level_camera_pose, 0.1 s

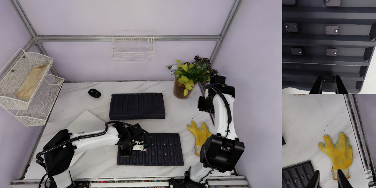R 347 692 459, 8 96 28, 96 0 -29, 27. L -67 856 292, 5 100 4, -1 4 -100, 17. Camera 905, 0 77 63, 100 0 0
R587673365508596528596500471027 L483714323505600504499504400017

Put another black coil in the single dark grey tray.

R587673365509596528596500471027 L483717323502600502499502400001
